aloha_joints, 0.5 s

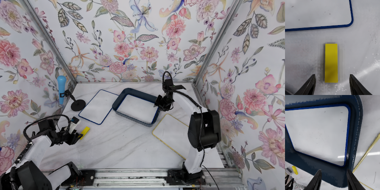R joints 12 107 88 -56 -19 40, 387 -166 121, 17 37 -91, -39 -83 -41, 41. L joints 31 66 32 -37 28 54, 229 352 60, 49 -26 -83, -46 -89 0, 56. Camera -62 -58 794, 64 -1 -77, -1 -100 0
[0.534, 1.154, 0.550, -0.640, 0.493, 0.948, 0.60, 0.213, 1.870, 1.529, -0.975, -0.330, 0.691, 0.43]

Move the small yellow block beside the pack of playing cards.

[0.440, 1.306, 0.462, -0.353, 0.458, 0.839, 0.59, 0.213, 1.870, 1.529, -0.975, -0.330, 0.691, 0.43]
